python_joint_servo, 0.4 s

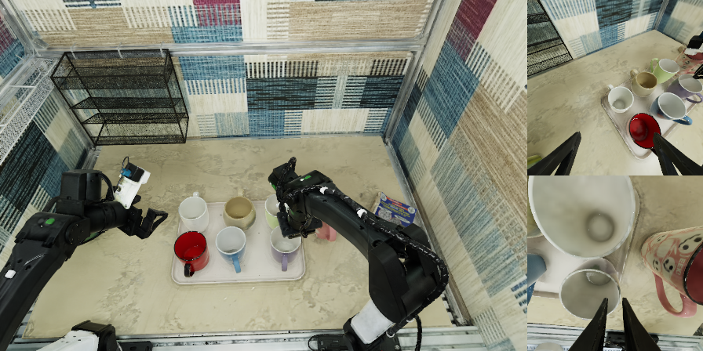R joints 30 89 70 -64 7 17, 268 -172 113, 16 -4 -99, 20 -98 7, 21. L joints -10 59 58 -43 19 17, 285 199 227, 60 -44 -67, -58 -82 2, 94. Camera -152 -79 870, 63 -1 -77, -3 -100 -2
right.servo_j([0.531, 1.547, 1.227, -1.110, 0.116, 0.304])
right.gripper.move(0.021)
left.servo_j([-0.181, 1.027, 1.010, -0.751, 0.326, 0.290])
left.gripper.move(0.094)

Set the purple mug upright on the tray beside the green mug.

right.servo_j([0.341, 1.247, 1.179, -0.924, -0.182, -0.139])
right.gripper.move(0.060)
